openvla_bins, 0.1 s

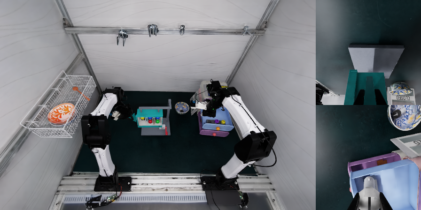R 294 53 803, -9 44 89, 28 -85 44, 24. L -177 89 864, 41 60 69, -1 -75 66, 10. Camera 865, 1 -64 -76

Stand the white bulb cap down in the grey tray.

139 128 134 122 128 124 37 128 128 128 128 128 128 0
